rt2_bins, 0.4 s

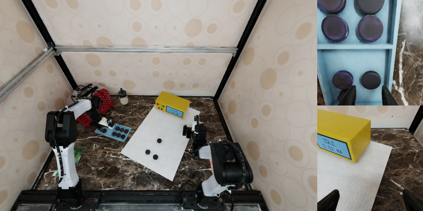R 389 -310 88, 90 -8 -42, -7 -100 4, 94. L 408 286 36, -5 -13 -99, -95 32 1, 37. Camera -115 -70 845, 67 -2 -74, -1 -100 2

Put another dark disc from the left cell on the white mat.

0 128 128 128 128 128 128 0 128 128 128 128 128 128 155
